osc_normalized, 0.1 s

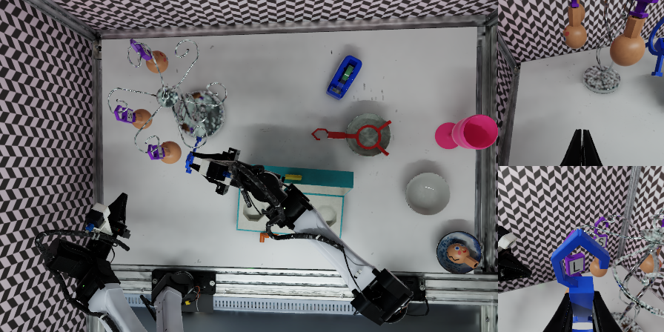R 374 194 296, 31 95 1, 95 -31 0, 18. L 276 407 191, 88 -32 -35, -34 -94 0, 0. Camera 377 -4 1071, -2 10 -99, -1 -100 -10

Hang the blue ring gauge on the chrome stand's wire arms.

[0.000, 0.000, 0.000, 0.000, 0.000, 0.000, 1.00, 0.000, 0.000, 0.000, 0.000, 0.000, 0.000, 1.00]
